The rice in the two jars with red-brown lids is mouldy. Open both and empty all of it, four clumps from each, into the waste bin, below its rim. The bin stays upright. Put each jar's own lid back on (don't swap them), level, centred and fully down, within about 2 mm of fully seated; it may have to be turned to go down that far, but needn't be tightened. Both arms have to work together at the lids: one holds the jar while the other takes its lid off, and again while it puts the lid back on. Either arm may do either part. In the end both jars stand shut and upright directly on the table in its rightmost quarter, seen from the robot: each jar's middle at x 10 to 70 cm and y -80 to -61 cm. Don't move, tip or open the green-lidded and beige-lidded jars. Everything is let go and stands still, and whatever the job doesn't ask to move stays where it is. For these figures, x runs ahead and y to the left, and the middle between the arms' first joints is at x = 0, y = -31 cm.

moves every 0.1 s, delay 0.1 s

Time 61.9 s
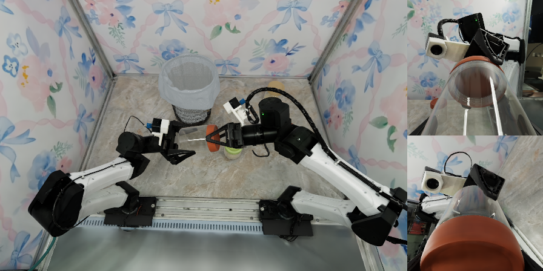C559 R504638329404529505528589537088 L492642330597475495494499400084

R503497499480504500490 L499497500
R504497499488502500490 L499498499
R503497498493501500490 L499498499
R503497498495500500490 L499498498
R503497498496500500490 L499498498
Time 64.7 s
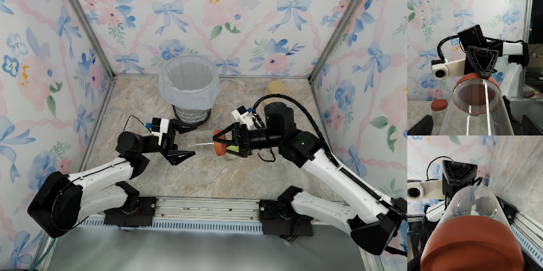C559 R512647329406534507535593511088 L492641330597475495495499400092

R559568509502514468490
R568565512502516463490
R572563512500517459490
R576559512497515457490
R578551510496513457490
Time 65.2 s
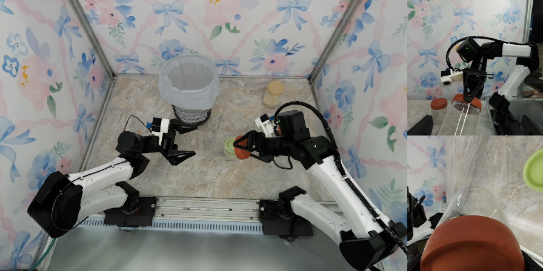C559 R533664334426562527565576501088 L492641331597475495495499400092

R581547508492510457490
R582547504487507456490
R583545500482503458490
R583542497479500460490
R580538494477498465490
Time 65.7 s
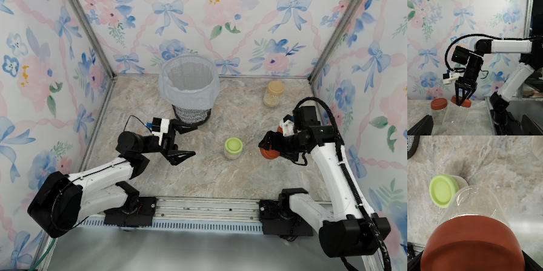C559 R563678341469591529591537480088 L492641331597475495495499400092

R575535493476497470490
R559531491479496478490
R544528491483496485490
R525525489487496491490
R513523488490496494490
